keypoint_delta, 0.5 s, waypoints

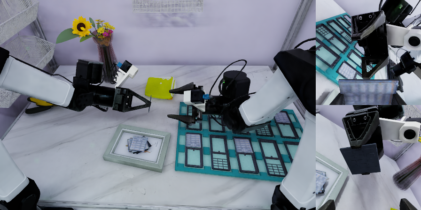R 36 414 448, -98 8 17, 9 -58 81, 69. L -45 403 441, 98 18 -7, 7 -67 -74, 51. Camera 558, -2 68 73, 100 2 0

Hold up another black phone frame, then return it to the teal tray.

R535487493509535537546582563 L514467443471618499434595496
